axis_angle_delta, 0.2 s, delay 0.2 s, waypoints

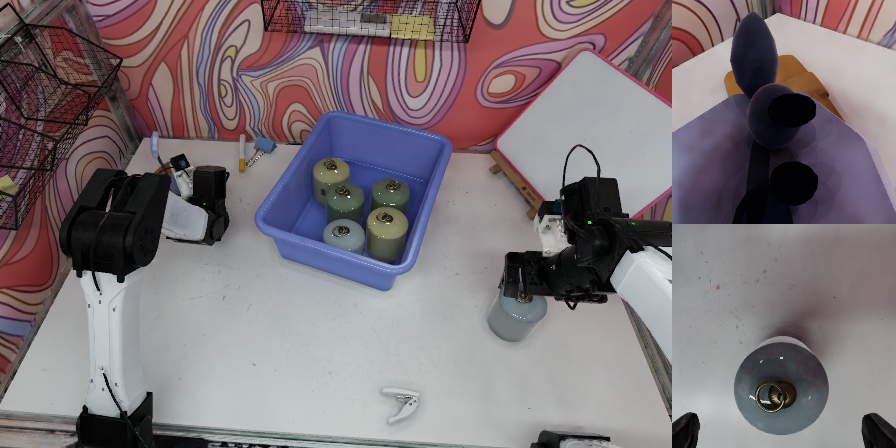R 264 -304 140, 36 0 -93, -1 -100 0, 93. L 526 372 19, 69 58 -44, 63 -78 -3, 58. Camera -123 -3 736, 64 4 -77, 6 -100 0

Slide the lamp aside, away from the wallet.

right position: 0.0 0.0 0.0; rotation: -0.38 0.36 -0.85 0.4; gripper: 9.4
left position: -3.1 0.8 3.0; rotation: 0.84 -0.28 0.47 0.2; gripper: 4.8
